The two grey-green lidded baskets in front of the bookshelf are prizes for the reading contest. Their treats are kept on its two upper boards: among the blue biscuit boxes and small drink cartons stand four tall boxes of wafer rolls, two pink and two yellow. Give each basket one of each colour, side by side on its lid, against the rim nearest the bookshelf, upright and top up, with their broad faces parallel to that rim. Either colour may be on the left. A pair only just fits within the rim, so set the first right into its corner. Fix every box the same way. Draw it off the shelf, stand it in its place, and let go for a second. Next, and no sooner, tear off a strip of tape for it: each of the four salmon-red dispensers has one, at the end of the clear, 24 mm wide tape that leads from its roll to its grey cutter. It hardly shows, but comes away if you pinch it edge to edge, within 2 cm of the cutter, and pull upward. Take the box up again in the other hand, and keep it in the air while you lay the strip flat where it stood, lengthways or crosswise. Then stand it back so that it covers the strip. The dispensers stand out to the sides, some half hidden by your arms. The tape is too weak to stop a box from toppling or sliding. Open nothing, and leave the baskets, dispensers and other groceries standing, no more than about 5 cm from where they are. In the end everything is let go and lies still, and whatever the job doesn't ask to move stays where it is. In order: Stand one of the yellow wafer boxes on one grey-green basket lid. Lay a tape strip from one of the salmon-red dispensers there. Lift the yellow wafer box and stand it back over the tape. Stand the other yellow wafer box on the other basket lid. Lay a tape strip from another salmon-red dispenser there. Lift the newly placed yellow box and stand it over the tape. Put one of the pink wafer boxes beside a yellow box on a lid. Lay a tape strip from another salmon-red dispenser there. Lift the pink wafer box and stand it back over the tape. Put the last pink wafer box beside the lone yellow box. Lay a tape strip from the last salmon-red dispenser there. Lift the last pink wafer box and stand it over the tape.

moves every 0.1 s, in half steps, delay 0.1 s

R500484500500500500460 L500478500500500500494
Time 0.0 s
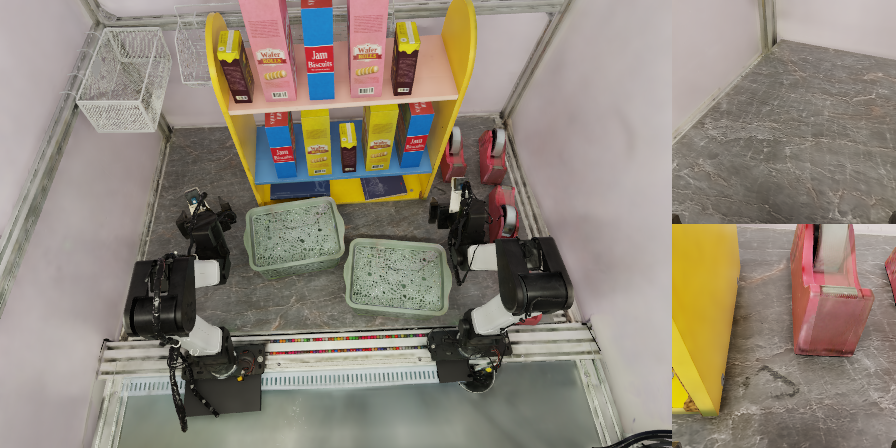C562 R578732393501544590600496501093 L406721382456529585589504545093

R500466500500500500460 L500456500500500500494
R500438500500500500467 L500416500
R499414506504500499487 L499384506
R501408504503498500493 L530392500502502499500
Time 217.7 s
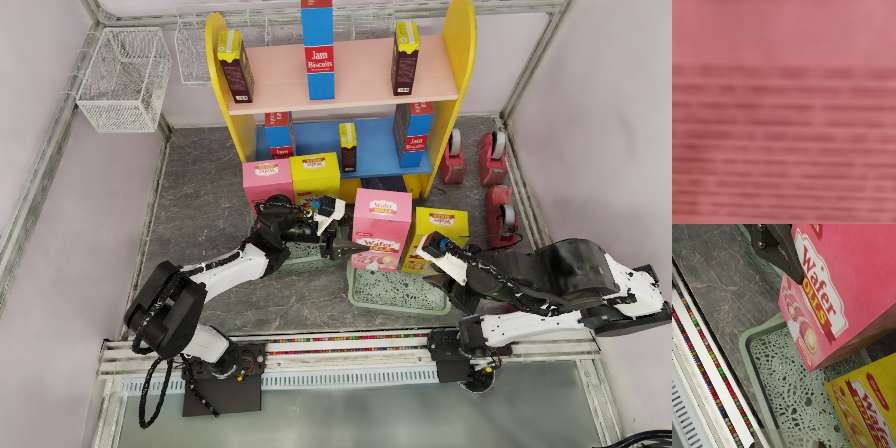C562 R539668311441572537550496587023 L515680334600497492492496400061

L444484430
L458476449509500496490
R494498505500498497500 L459476451511500495490
R488496511499498496500 L457486445509500496490
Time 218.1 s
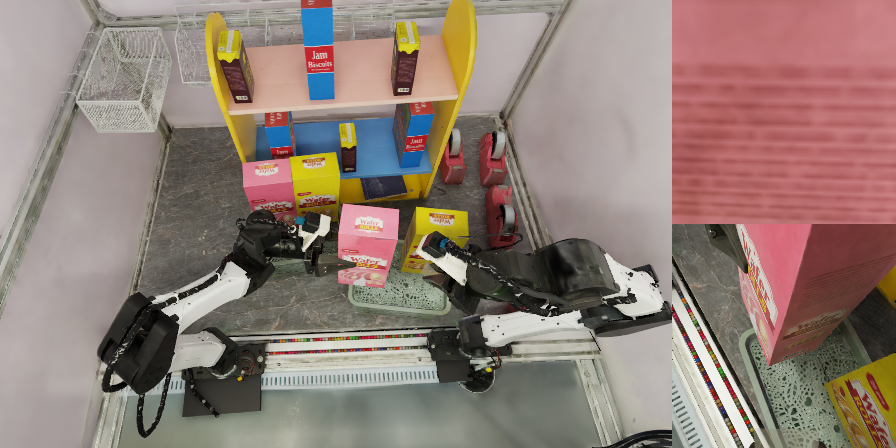C562 R539668311442573536550496587023 L509679326600498492492496400061

R482494516500496493500 L447496430508502497490
R479492508499494496500 L461488449511502495490
R461484521500486493500 L464486454510502493490
R451478541500484490500 L463494453506500495490
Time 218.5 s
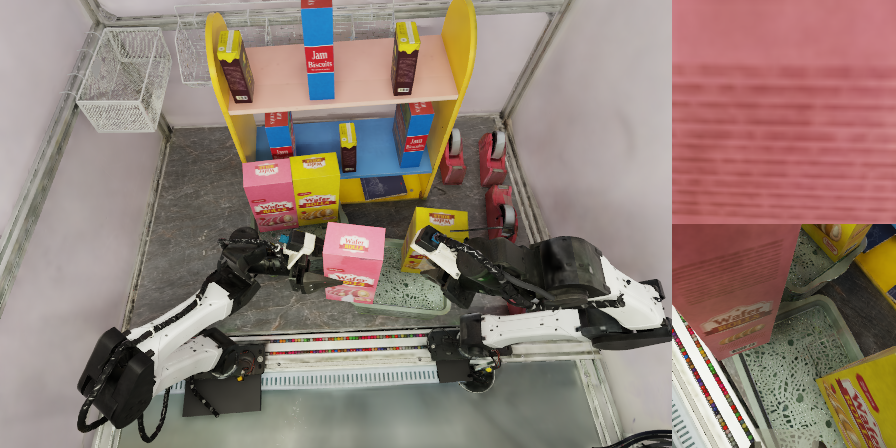C562 R537669316448577537551494586023 L502680316600498492492496400061

R453476541501484492500 L467496457505500496490
R446482542499474488500 L477486472508500494490
R447486543496470488500 L491486491506500495490
R451486558496474488500 L497494500
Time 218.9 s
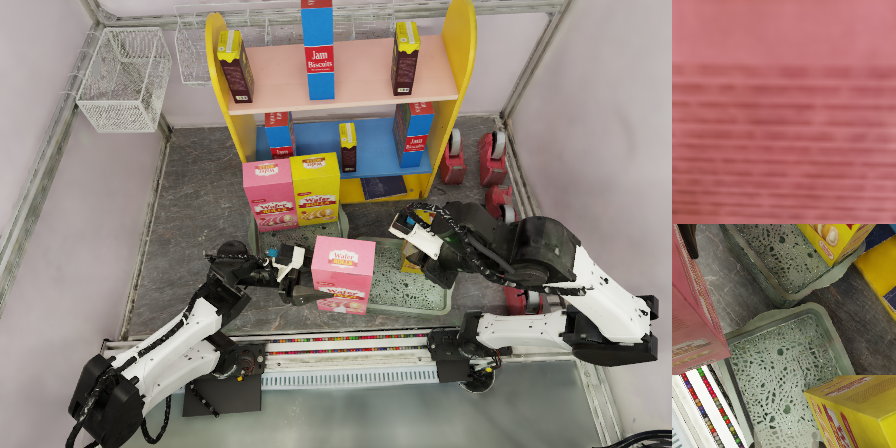C562 R531668325453581535549491587023 L498680311600497492491497400061

R453500561495472484500 L497492500
R459516559492468479500 L497488500505500496490
R468518558492470479500 L497488500505500496490
R469528552491472477500 L497488500506500495490
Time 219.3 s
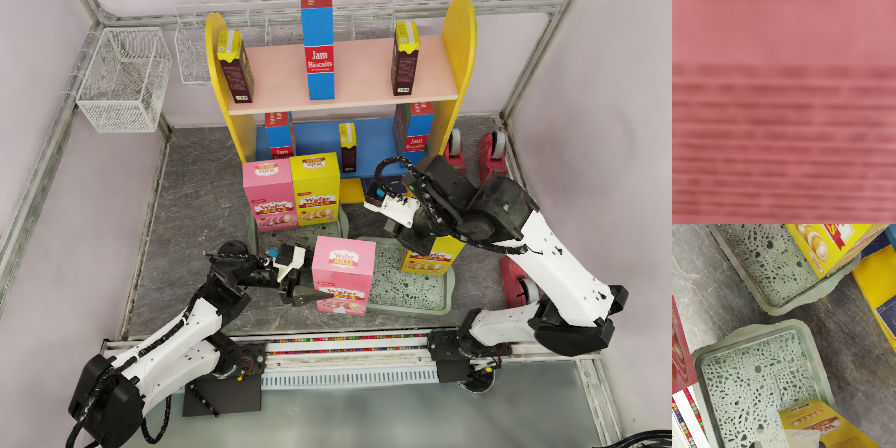C562 R524670338460588527540490591023 L498680311600498492492497400061

R469540545491472474500 L497488500506500495490
R476536528492478479500 L499488498505502496490
R477548516491480477500 L498490497
R477558509491482474500 L499494498
